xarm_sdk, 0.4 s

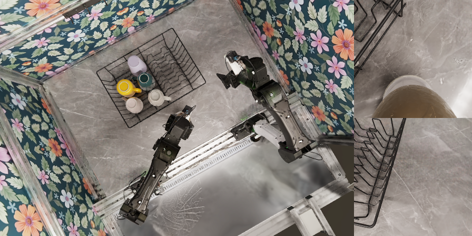R 300 -270 272, 72 18 -67, 24 -97 -1, 95. L 199 0 207, 31 -48 -82, -83 -56 1, 67. Camera 170 44 1216, 5 -2 -100, -48 -87 0
right.set_servo_cartesian([299.6, -270.1, 271.7, -179.4, -47.7, 13.6])
right.set_gripper_position(847)
left.set_servo_cartesian([199.3, 0.3, 206.8, 179.6, -34.9, -56.0])
left.set_gripper_position(597)

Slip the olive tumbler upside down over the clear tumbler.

right.set_servo_cartesian([299.7, -270.1, 271.6, -179.5, -47.7, 13.6])
right.set_gripper_position(849)
left.set_servo_cartesian([200.5, 0.2, 190.1, 179.2, -35.2, -55.0])
left.set_gripper_position(230)
